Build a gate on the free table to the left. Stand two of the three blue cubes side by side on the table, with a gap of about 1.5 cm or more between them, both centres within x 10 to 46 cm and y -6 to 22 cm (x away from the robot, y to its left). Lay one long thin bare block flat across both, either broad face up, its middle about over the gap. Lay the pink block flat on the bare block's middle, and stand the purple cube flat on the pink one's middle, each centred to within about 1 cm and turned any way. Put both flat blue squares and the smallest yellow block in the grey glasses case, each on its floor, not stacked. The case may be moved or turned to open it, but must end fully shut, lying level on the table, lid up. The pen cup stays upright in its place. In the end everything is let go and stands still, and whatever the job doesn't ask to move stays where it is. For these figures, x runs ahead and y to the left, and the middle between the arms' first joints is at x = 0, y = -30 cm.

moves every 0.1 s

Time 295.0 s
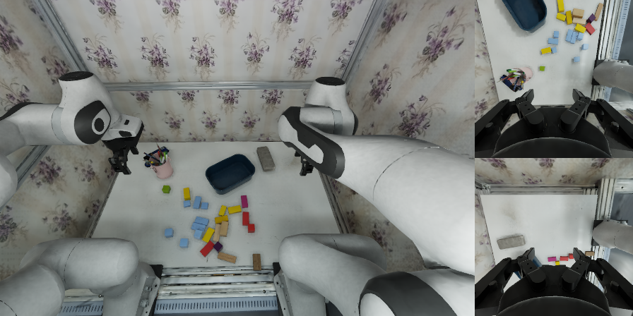C551 R561648367502600498501498400085e561560251 L408644365499600500503500400085e410561246

L504512493497490500460
L509524485495481500460
L514538478492474500462
L515542476492468501470
L515543475491467503479
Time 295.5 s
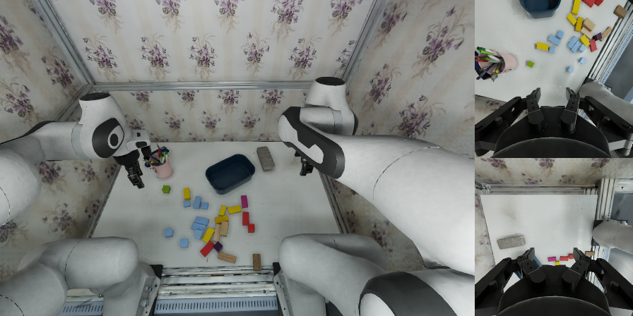C551 R561648367502600498501498400085e561560251 L413660354501599488547489412052e414560248

L516543475491468504488
L517543475491468505500
L516544476491467505500
L516544476491468507500
L516543476490469508500
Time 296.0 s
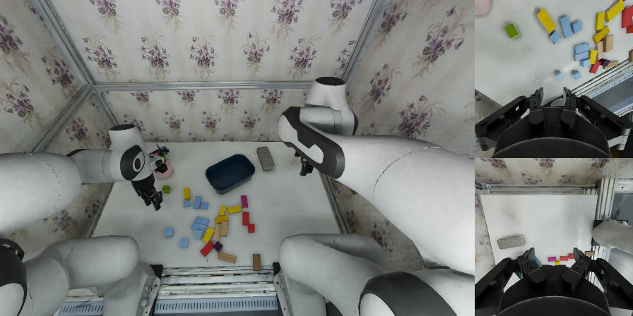C551 R561648367502600498501498400085e561560251 L421680342504596473587484454044e418558256

L517543476490469509500
L517543476490469510500
L514540479491473510500
L512535483492477509500
L507526492495485506500
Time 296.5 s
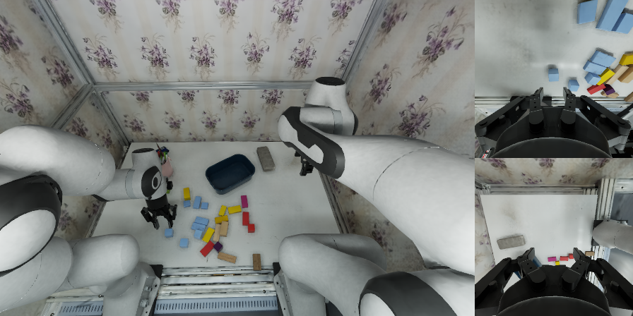C551 R561648367502600498501498400085e561560251 L429703329506590457600498510044e419553279

L504520496498493503500
L501509500
L500502499
hold
hold
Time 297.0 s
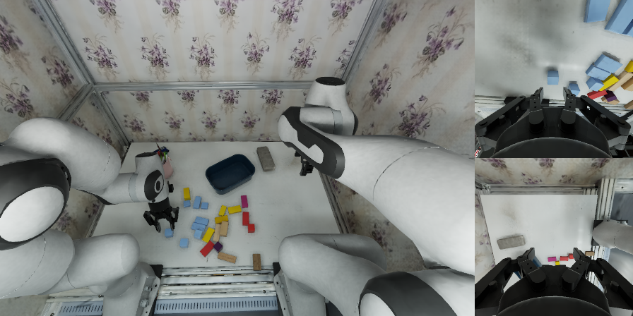C551 R561648367502600498501498400085e561560251 L430706328506590457599500514044e418554287

hold
hold
L500510500499501500500
L499520501499502500500
L500526502
L500523502
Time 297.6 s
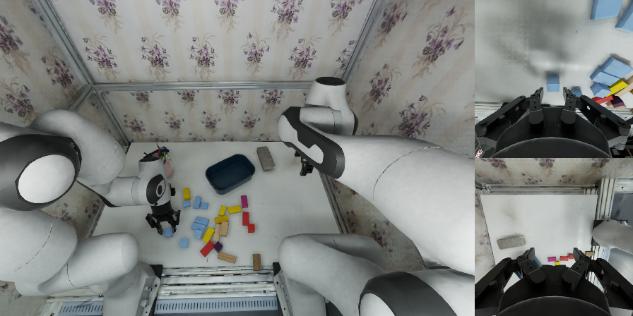C551 R561648367502600498501498400085e561560251 L430714328505589456599500512044e416555298

L500515501
L500510501
L500506502
L499503502
L499501501500500500460
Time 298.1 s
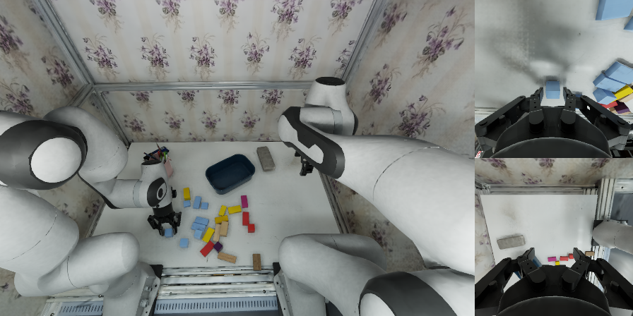C551 R561648367502600498501498400085e561560251 L430718328505590456599501512043e414556306

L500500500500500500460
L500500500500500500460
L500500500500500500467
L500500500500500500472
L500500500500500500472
